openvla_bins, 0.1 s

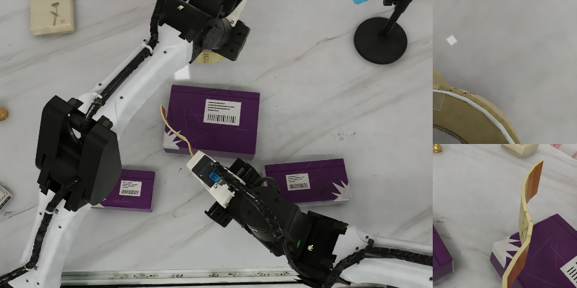R -23 37 749, -66 -52 55, 65 -75 8, 2. L 24 -214 887, 27 -17 95, 86 48 -16, 24. Camera 851, 0 -35 -94

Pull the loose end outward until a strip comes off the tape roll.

128 130 126 129 124 117 0 128 130 133 127 128 128 0
